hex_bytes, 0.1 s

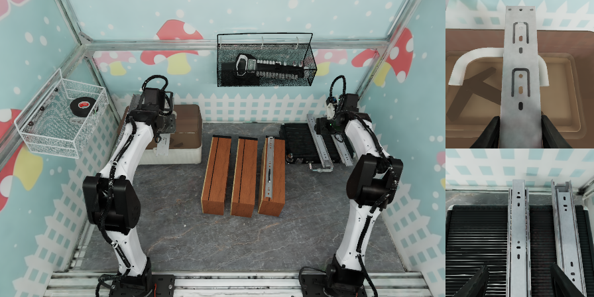R 442 725 702, 0 78 62, 100 -1 1, 65. L -212 640 631, -3 74 67, 100 0 4, 41. Camera 873, 1 78 63, 100 -1 0

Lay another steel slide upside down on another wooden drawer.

80080080080080080053F800800800800800800FFF
